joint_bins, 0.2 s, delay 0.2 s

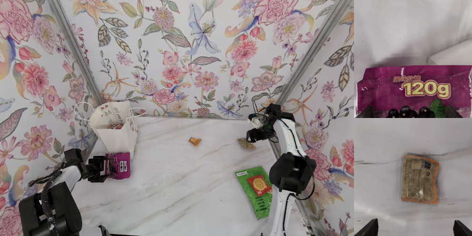R joints -12 136 134 -74 -9 -32, 510 -384 113, 26 11 -96, 36 -93 -1, 80. L joints 32 90 48 -25 30 -66, 323 404 60, 56 -25 -79, 83 10 55, 76. Camera -44 23 834, 69 3 -72, 5 -100 0

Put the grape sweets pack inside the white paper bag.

128 128 128 128 128 128 219 127 130 127 131 127 126 204
